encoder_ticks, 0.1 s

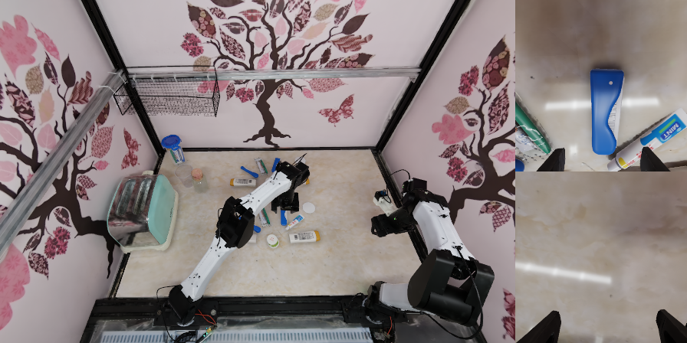R joints -22 77 58 -63 -5 -32, 234 -381 111, 16 3 -99, 18 -98 0, 74. L joints -43 148 141 -84 1 -41, 351 -39 48, -1 0 -100, -6 -100 0, 58. Camera -127 63 881, 64 0 -77, -1 -100 -1
1796,2926,2705,1333,1987,1678,74,1555,3727,3655,1092,2060,1584,58

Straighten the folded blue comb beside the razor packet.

1796,2926,2705,1333,1987,1678,74,1557,3731,3600,1158,2057,1586,57
